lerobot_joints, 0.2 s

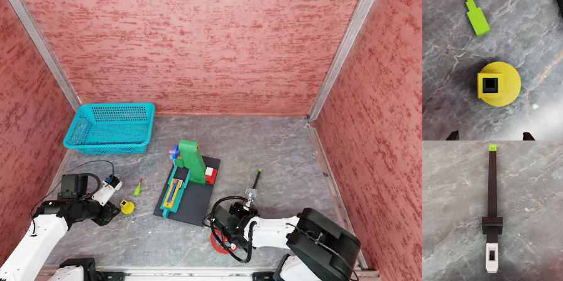R joints 53 83 25 -12 54 66, 248 -206 44, 77 -33 -54, -39 -92 1, 32. L joints 4 55 34 -43 17 30, 220 269 87, 42 -26 -87, -52 -86 0, 44. Camera -123 -66 882, 63 -1 -78, 0 -100 1
{"right_j1.pos": 53.4, "right_j2.pos": 83.3, "right_j3.pos": 25.2, "right_j4.pos": -12.0, "right_j5.pos": 53.7, "right_j6.pos": 66.3, "right_grip.pos": 33, "left_j1.pos": 3.6, "left_j2.pos": 54.6, "left_j3.pos": 33.6, "left_j4.pos": -43.2, "left_j5.pos": 16.8, "left_j6.pos": 30.0, "left_grip.pos": 46}

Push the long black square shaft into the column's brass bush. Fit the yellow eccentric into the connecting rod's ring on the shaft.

{"right_j1.pos": 50.5, "right_j2.pos": 85.0, "right_j3.pos": 24.2, "right_j4.pos": -5.5, "right_j5.pos": 52.9, "right_j6.pos": 61.9, "right_grip.pos": 34, "left_j1.pos": 2.0, "left_j2.pos": 57.0, "left_j3.pos": 32.4, "left_j4.pos": -39.2, "left_j5.pos": 16.3, "left_j6.pos": 28.6, "left_grip.pos": 45}
